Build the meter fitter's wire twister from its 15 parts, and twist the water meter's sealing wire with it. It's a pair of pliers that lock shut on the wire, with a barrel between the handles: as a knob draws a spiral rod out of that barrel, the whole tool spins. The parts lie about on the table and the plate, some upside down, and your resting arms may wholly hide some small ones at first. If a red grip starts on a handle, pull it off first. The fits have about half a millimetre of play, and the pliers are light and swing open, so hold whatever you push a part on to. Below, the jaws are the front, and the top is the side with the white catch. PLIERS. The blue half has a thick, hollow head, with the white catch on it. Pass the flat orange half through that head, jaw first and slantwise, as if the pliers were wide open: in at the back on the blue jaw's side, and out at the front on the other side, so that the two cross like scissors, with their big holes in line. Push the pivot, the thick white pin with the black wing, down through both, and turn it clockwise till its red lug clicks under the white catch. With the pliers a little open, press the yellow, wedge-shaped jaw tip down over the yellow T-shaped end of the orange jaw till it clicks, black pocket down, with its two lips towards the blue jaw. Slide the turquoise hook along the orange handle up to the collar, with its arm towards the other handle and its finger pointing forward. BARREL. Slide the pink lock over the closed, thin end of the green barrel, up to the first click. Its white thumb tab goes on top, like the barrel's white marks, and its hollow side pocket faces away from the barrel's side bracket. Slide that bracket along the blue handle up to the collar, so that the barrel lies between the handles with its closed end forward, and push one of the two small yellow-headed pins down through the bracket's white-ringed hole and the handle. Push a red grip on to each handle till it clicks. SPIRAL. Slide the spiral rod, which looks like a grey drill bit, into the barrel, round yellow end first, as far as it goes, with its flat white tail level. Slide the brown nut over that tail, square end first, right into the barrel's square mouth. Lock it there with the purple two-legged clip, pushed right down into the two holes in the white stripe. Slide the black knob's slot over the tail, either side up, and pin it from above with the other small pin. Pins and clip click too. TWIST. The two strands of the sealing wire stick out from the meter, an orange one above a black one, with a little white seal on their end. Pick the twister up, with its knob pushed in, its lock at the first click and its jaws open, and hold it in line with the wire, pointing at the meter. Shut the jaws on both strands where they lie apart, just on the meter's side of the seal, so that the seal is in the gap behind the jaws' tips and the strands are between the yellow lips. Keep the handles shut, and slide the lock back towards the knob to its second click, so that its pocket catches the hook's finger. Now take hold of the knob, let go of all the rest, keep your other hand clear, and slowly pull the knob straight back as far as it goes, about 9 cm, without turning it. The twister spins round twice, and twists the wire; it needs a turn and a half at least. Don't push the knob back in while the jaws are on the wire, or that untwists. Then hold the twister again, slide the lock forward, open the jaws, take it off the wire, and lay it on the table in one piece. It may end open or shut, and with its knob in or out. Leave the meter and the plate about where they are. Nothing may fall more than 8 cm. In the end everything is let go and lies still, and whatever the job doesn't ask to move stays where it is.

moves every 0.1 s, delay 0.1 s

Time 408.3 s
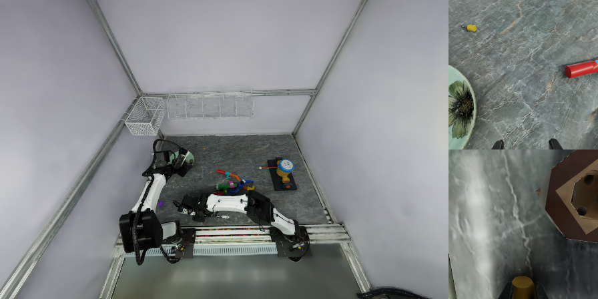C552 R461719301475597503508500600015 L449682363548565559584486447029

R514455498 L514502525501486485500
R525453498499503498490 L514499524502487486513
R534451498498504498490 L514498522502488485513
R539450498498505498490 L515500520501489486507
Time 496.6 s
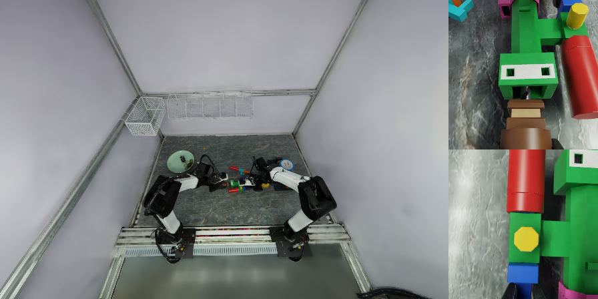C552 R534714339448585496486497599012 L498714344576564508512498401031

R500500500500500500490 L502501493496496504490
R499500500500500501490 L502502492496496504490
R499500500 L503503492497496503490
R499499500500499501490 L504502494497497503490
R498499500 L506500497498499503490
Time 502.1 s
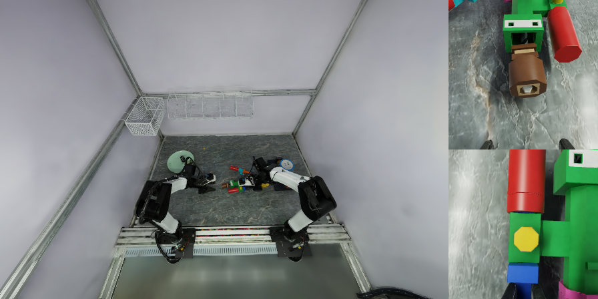C552 R534714339448585496486496599012 L482712341582556509512497401044

L492498495501501495500
L491498496500501495500
L491499496500500496500
L493500495499501496500
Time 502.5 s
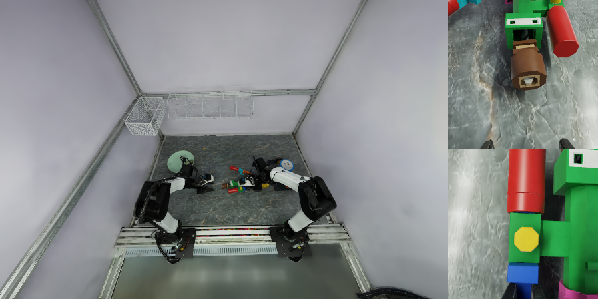C552 R534714339448585496485496599012 L479712341584554510513498401044

L496500495499500497500
L498501496
L499501496
L499501496
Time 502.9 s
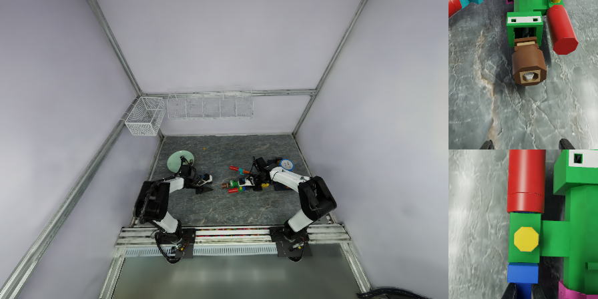C552 R534714339448585495485496599012 L478712341584553510513499401044

L499501496
L499501496
L499500498
hold
hold
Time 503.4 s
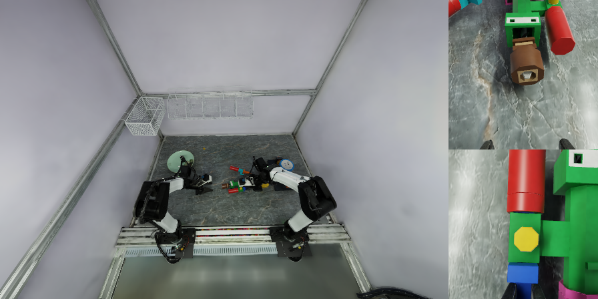C552 R534714338448585495485496599012 L478712340585552509513497401044

hold
hold
hold
L505502503500498501477
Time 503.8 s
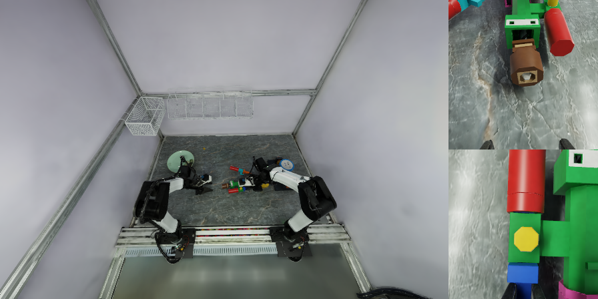C552 R534714338448585495485496599012 L478712340585551509513497401038

L511503507500497502477
L518505507500496503487
L522506507500496504500
L520508506500495505500
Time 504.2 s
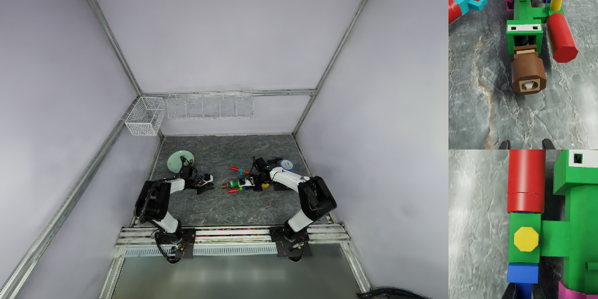C552 R534714338448585495485496599012 L483712340586551509513497401021

L513506509500494504500
L510505509501495504500
L509504508501496504500
L510505505501497504500
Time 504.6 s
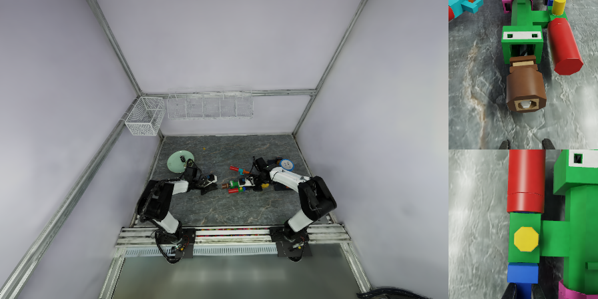C552 R534714338448585495485496599012 L487713340585552511514497401021

L509505504501497504500
L507504505501497503500
L507504505501498503500
L507503504501498503500
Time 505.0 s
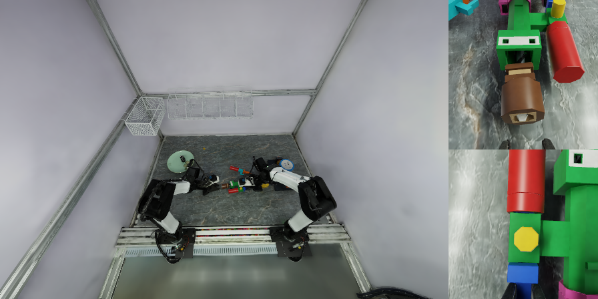C552 R534714338448585495485496599012 L489714340584553510514496401021

L506503504501498503500
L504501505501498503500
L502502506501497503500
L501502506501498503500
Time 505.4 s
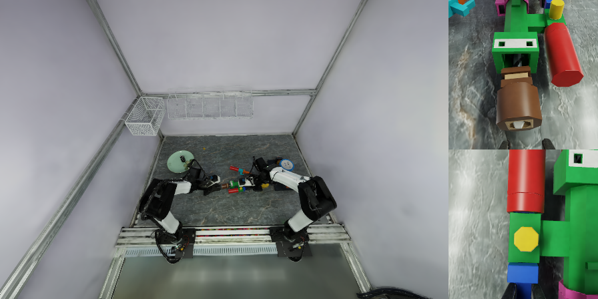C552 R534714338448585495485496599012 L490714339584553509514496401021

L501502506502498503500
L501501506502498503500
L502500506502498502500
L501499505
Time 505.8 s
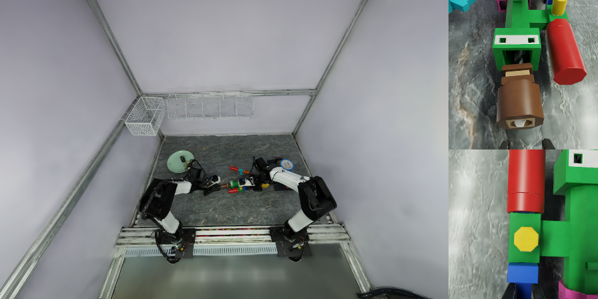C552 R534714338448585495485496599012 L490715340583555510515496401021

L501498505
L501498504
L501497502
L501497502
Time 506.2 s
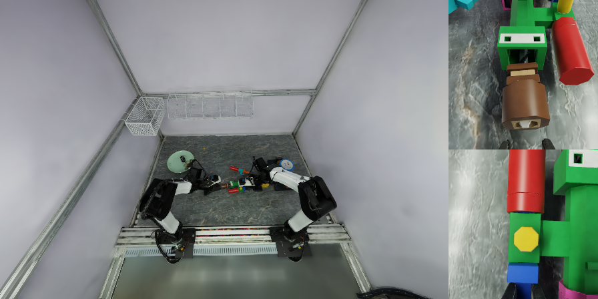C552 R534714338448585495485496599012 L490715341583555512516497401021

L501497501
L501497501
L501498501
hold
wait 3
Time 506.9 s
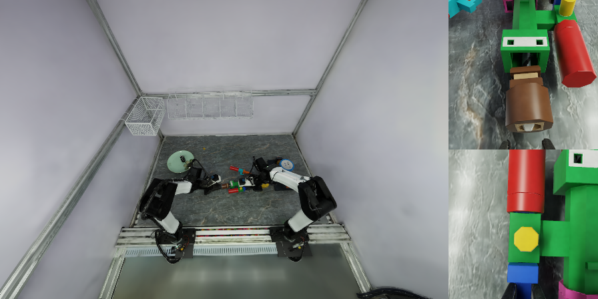C552 R534714338448585495485496599012 L491715341583555512516497401021

hold
L501499499
L502499499
L504499499
L506499500
L506499501
L506499503
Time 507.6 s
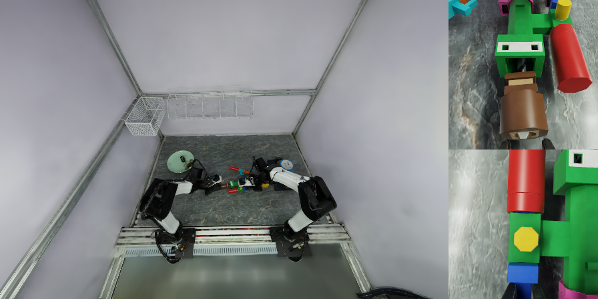C552 R534714338448585495485496599012 L492715340583554511515497401021

L505500504
L505500504
L504502503
L503503503
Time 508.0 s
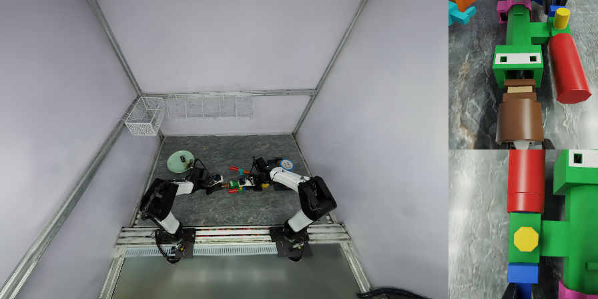C552 R534714338448585495485496599012 L494714340584554511514497401021

L501503503
L500503503
L499503503
L499504503
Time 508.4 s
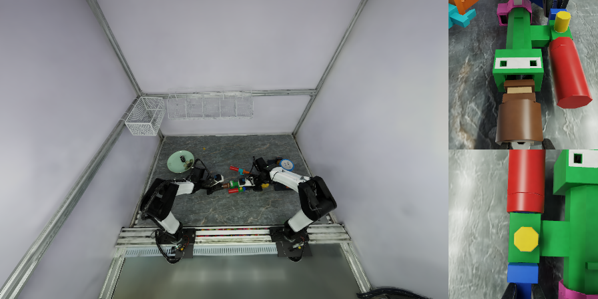C552 R534714338448585495485496599012 L495713341584554511515497401021

L499504502
L499503502
L499502501
hold
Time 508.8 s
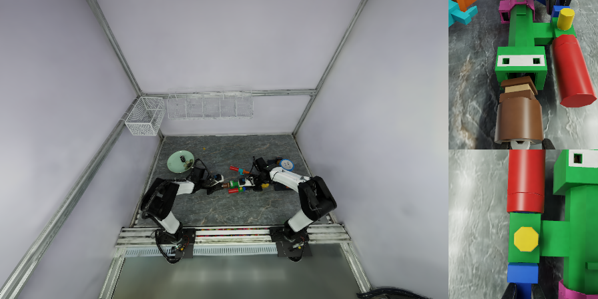C552 R534714338448585495485496599012 L495714341583555512516498401021

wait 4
L499500499
L498500499
L497500498
L496500498
L497500497499501500526
L497500497499501500526
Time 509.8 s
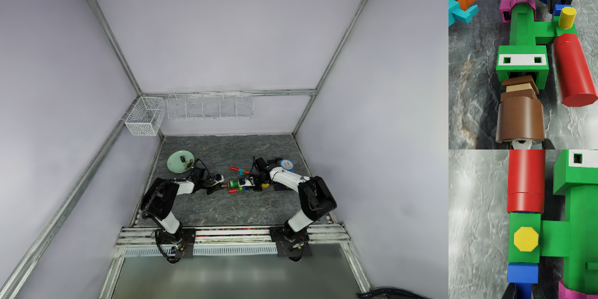C552 R534714338448585495485496599012 L495714341583555512516498401032

L500500498499501500514
L502500499
L506500501
L508500502
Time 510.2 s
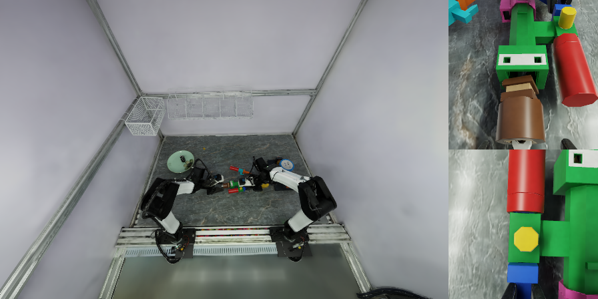C552 R534714338448585495485496599012 L495714342583555512516497401046

L508500502
L508499502
L508499503
L508499503
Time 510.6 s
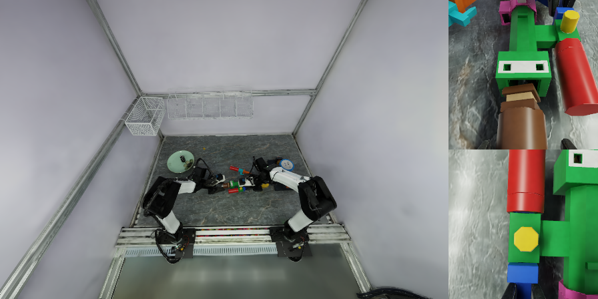C552 R534714338448585495485496599012 L497715342583555511515497401046

L508499502
L507500502
L505500502
L503499502
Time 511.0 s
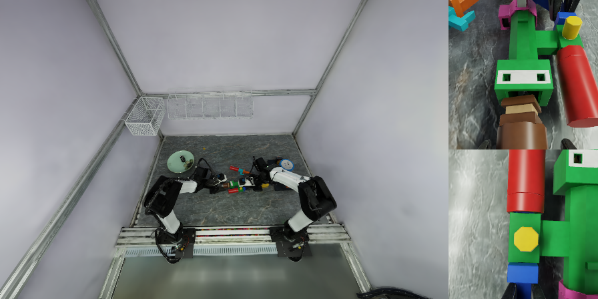C552 R534714338448585495485496599012 L499715342583555511515496401046

L502499501
L502498501
L502498501
L502499501
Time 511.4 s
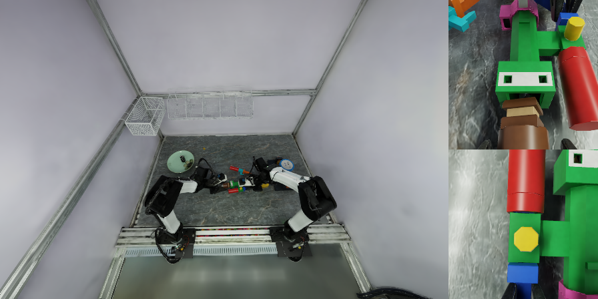C552 R534714338448585495485496599012 L499715343583555511515497401046

L501499501
hold
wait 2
L500500500501500500460
L500500500501500500460
